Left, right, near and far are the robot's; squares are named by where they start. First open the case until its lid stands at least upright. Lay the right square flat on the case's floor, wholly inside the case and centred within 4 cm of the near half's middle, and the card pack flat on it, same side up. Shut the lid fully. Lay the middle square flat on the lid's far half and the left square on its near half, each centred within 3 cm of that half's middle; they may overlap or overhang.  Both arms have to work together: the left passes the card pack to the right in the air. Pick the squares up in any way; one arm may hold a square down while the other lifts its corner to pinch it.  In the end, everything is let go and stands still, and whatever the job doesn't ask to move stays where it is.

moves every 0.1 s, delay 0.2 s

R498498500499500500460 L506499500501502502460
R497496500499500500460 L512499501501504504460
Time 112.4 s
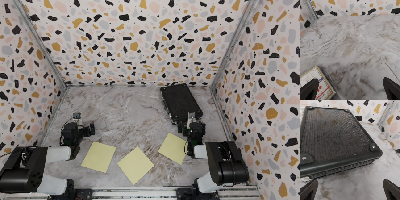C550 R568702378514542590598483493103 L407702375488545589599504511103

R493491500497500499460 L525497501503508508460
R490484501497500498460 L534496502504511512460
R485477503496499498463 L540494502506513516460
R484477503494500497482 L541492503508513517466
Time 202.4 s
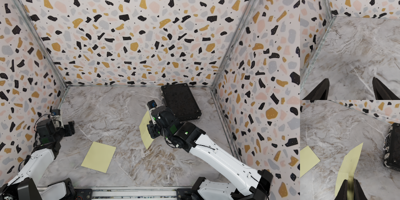C550 R507656349462568563585500552008 L390688366486552584599500516070

R498505502
R499502501
hold
hold
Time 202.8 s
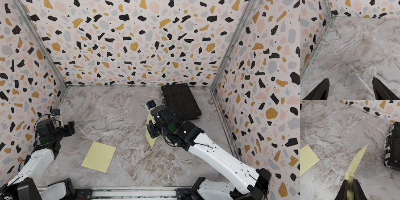C550 R506657350462569561585500553008 L390688366486552584599500516070

hold
hold
hold
hold
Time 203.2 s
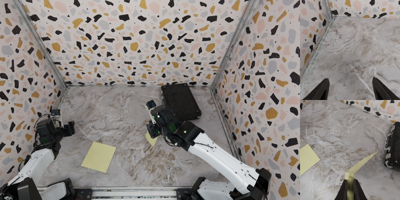C550 R506657350462569561584500554008 L390688366486552584599500516070

hold
hold
hold
hold
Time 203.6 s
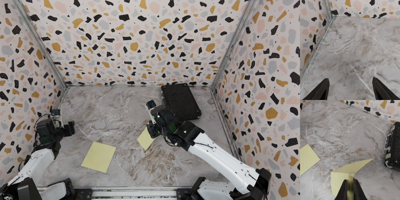C550 R506657350462569561584500554008 L390688366486552584599500516070

hold
hold
hold
hold
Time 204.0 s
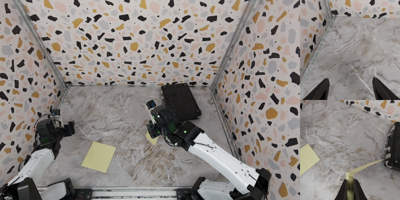C550 R506657350461569561584500554008 L390688366486552584599500516070

hold
hold
R502500509
R503499517501502500493
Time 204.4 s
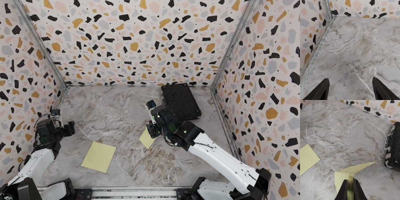C550 R506657350461569561584500554008 L390688366486552584599500516070

R505498530501503500493
R504496538502503501493
R503495541502502502493
R503494541503501502493
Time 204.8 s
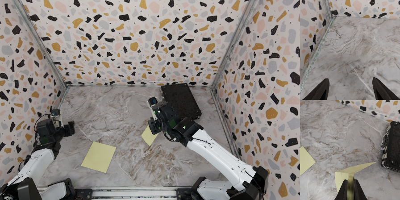C550 R509658356465570562587499549008 L390688366486552584599500516070

R502494541503501502493
R502493542503501502493
R499494533503500502493
R500495533503500502493
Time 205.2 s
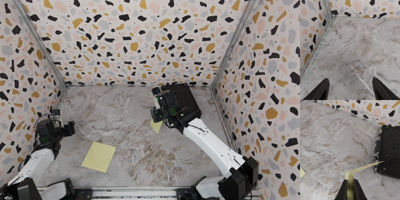C550 R512657370469570565590499544008 L390688366486552584599500516070

R501495535503500501493
R503494542503502501493
R501496534502501501493
R501497533502501501493
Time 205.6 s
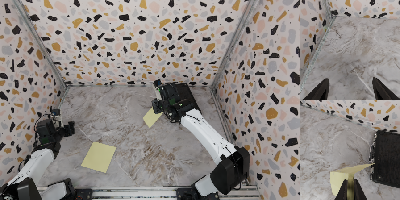C550 R514656382471568567591499540008 L390688366486552584599500516070

R502497535502501502493
R504496542502502502493
R503499533
R502499533501502501493
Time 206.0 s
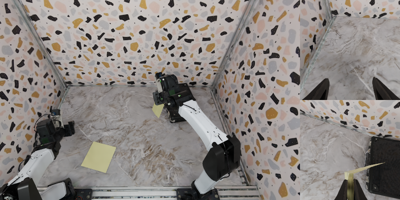C550 R516655394473567569593499536008 L390688366486552584599500516070

R502499534501502501493
R504498541501502501493
R505503531500502500493
R506507530498502499493
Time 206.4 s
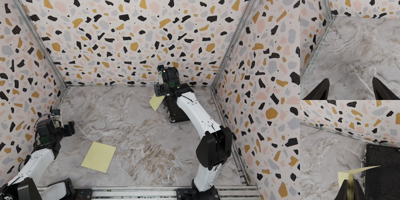C550 R518653406475564572595500532008 L390688366486552584599500516070

R505507531498501499493
R506504539499502500493
R506508529497502500493
R509512527496502499493
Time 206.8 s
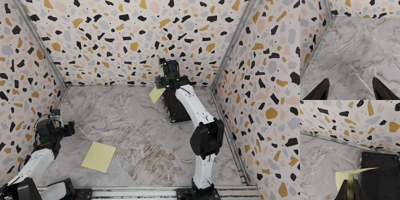C550 R520651419478562575596499529008 L390688366486552584599500516070

R511512528496502499493
R514512534497503500493
R511515524496502500493
R519523515495503499493
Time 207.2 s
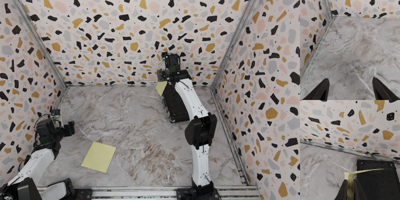C550 R524650430481560577597500524008 L390688366486552584599500516070

R525526509494503499493
R522522508496502500493
R526529508494501499493
R525539508492500499493
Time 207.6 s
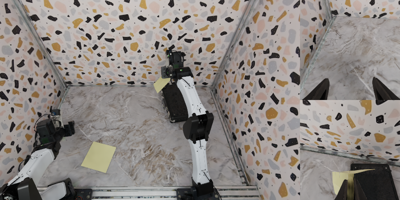C550 R531651437485561578598500519008 L390688366486552584599500516070

R520539507492498499493
R522542507492498499493
R525544507492497499493
R523540507493497500493
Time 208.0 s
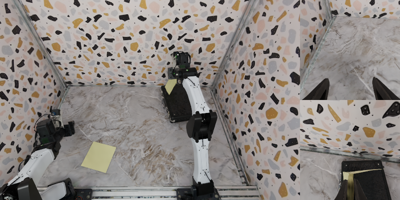C550 R541657439488564576599500516008 L390688366486552584599500516070

R525539508494497500493
R526540508494497500493
R521539506494496500493
R521543506494496500493
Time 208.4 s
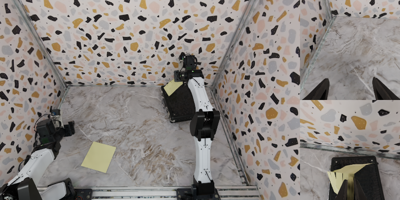C550 R551665440489568572599500515008 L390688366486552584599500516070

R522546506494496500493
R518544505495496500493
R518547506496496500493
R517549506497496501493
